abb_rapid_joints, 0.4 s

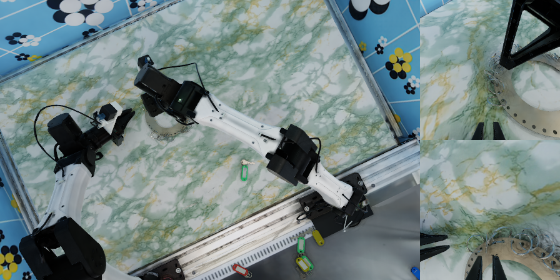R joints 35 144 127 -41 -8 34, 492 65 53, 36 41 -84, 12 -91 -40, 8. L joints -2 130 79 -1 57 46, 488 147 32, 30 -85 -44, -94 -34 2, 8. Camera 281 -23 815, 4 -2 -100, -42 -91 0
T_ROB_R: MoveAbsJ [34.7,144.3,127.4,-40.6,-8.1,34.3], vmax, fine, tool0;
T_ROB_R: g_MoveTo 8.1;
T_ROB_L: MoveAbsJ [-1.6,130.4,79.2,-0.5,57.2,45.8], vmax, fine, tool0;
T_ROB_L: g_MoveTo 8.2;

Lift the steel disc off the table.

T_ROB_R: MoveAbsJ [35.0,145.2,128.4,-41.4,-7.8,34.9], vmax, fine, tool0;
T_ROB_R: g_MoveTo 6.8;
T_ROB_L: MoveAbsJ [-1.6,130.5,79.2,-0.5,57.4,45.8], vmax, fine, tool0;
T_ROB_L: g_MoveTo 8.4;
